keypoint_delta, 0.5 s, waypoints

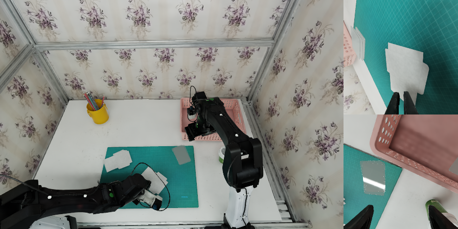R 118 752 499, -7 99 11, 92 3 39, 74. L -107 836 309, 42 73 54, -44 68 -58, 4. Camera 881, 0 76 64, 100 0 0

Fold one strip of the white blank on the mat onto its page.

R448510453512500475478504494 L500500500502497503498503497
